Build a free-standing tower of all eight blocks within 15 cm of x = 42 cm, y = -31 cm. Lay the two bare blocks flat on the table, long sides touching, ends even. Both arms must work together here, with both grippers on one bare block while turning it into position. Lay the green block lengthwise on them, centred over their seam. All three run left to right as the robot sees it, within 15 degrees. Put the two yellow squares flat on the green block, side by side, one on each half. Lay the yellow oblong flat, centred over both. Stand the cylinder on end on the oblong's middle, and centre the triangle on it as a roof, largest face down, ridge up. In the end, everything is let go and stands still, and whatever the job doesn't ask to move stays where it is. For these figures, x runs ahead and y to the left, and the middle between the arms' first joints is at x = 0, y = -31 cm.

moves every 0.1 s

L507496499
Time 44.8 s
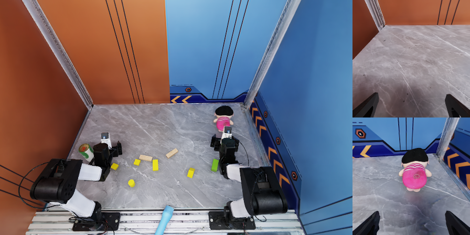C550 R563696385518533593598494483093 L402706383480540590598508519093

L515492498501501500500
L535492494499508500490
L552490490497515499490
L568496485492525499486
L576503481487532500491
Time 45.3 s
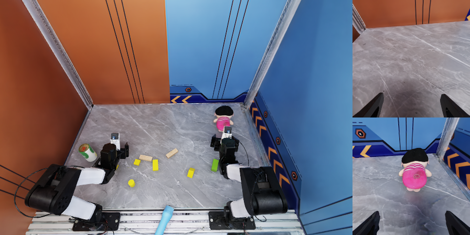C550 R563696385518533593598494483093 L420704380497543590600508500078

L582512477483538501488
L586514475482541501492
L586510474483542501487
L583506474485541500491
L581504476486539500487
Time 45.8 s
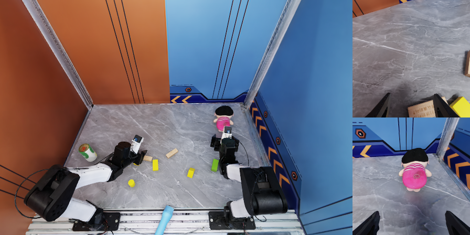C550 R563696385518533593598494483093 L453706371538558572587503451058

L579505476487538500492
L572505481489532500495
L566503486492527499500
L550503494496517499500
L539502500500509498500
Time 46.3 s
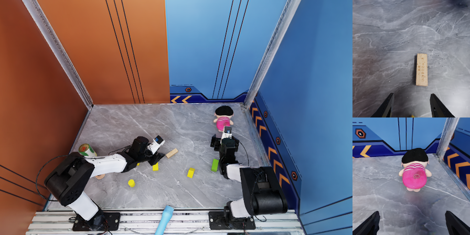C550 R563696385518533593598494483093 L478708367559564549566497425051

L523504502501504499500
L515503504
L508500506502500498500
L507497507502499498500
L506495506
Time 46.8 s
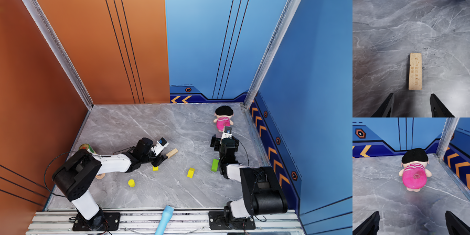C550 R563696385518533593598494483093 L481712366560566546564496423051

L506495505
L506494505
L506494505
L506494505
L506494505
L506495504
L504496503
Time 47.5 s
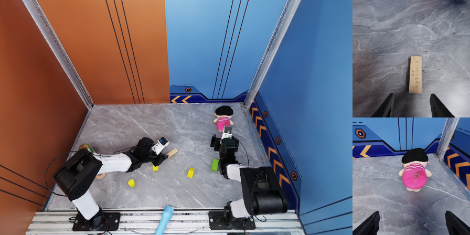C550 R563696385518533593598494483093 L483711367560564547564496423051

L502498502
hold
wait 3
R493499501500499500500 L504508500500501500500
R486499502499498500500 L508515500
R470501504498489499492 L512524501500502500500
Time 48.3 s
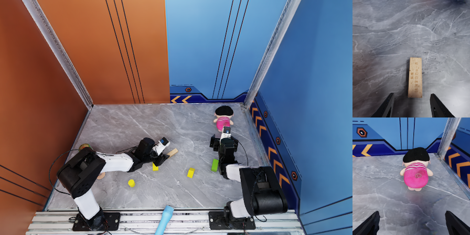C550 R560696385517534592599494485092 L484714367561564547563496423051

R457501507498480499492 L514527503501503500500
R448500509498469498491 L512519505
R442499510497460498495 L509509506503501498500
R439497507498454498493 L506499504503501498500
R437497504498450498500 L504498502
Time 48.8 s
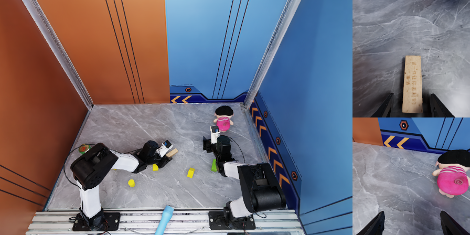C550 R545698386487539591598492518079 L487721368561564546562496422051

R441500500497451498494 L502499500
R444502497497453499500
R447504494497455499493
R449506492496456500495
R450507490495457500493 L500501499500500500465
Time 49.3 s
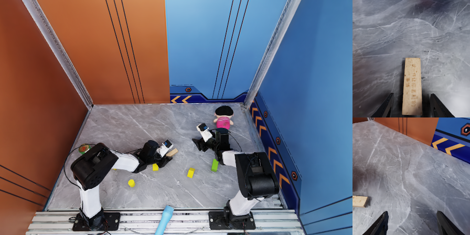C550 R526700387443543570575492566069 L488721369562564546562496422051

R450507488495457501495 L500501499500500500465
R451507484494457501493 L500501499500500500482
R453509481492457501500 L499502499500500501493
R454510478491457502494 L499501499500500501493
R457510476489457503500 L499501499500500501493
